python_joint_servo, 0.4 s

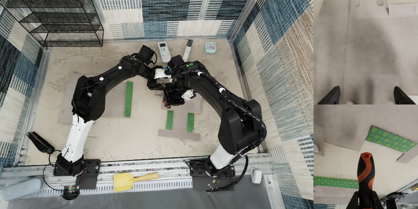R joints 27 102 81 -65 -23 102, 279 -95 108, -14 38 -91, -97 -26 4, 17. L joints -33 141 116 -39 40 55, 415 -91 50, -7 -73 -68, -99 12 -3, 69. Camera -11 -49 807, 37 0 -93, 1 -100 1
right.servo_j([0.465, 1.787, 1.414, -1.132, -0.406, 1.781])
right.gripper.move(0.017)
left.servo_j([-0.574, 2.453, 2.028, -0.676, 0.706, 0.964])
left.gripper.move(0.069)

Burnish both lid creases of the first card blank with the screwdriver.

right.servo_j([0.458, 1.757, 1.399, -1.141, -0.381, 1.771])
right.gripper.move(0.000)
left.servo_j([-0.574, 2.426, 2.027, -0.680, 0.695, 0.958])
left.gripper.move(0.070)
